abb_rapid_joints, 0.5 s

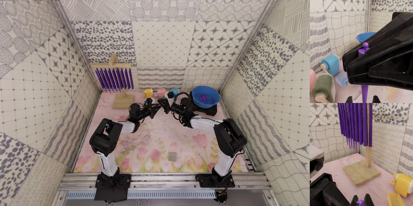R joints 29 105 62 42 -28 0, 423 25 241, 54 84 -2, 84 -54 -1, 9. L joints -23 106 50 54 34 2, 418 32 192, 55 -83 -3, -83 -55 1, 21. Camera -119 61 881, 63 0 -77, 0 -100 0
T_ROB_R: MoveAbsJ [29.4,104.6,61.7,42.1,-28.3,-0.5], vmax, fine, tool0;
T_ROB_R: g_MoveTo 8.6;
T_ROB_L: MoveAbsJ [-22.8,105.9,49.8,53.7,34.4,1.8], vmax, fine, tool0;
T_ROB_L: g_MoveTo 21.5;

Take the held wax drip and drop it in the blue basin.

T_ROB_R: MoveAbsJ [11.6,99.7,60.1,33.9,-31.5,-1.5], vmax, fine, tool0;
T_ROB_R: g_MoveTo 0.0;
T_ROB_L: MoveAbsJ [-9.9,101.9,39.5,60.4,26.4,1.4], vmax, fine, tool0;
T_ROB_L: g_MoveTo 21.8;
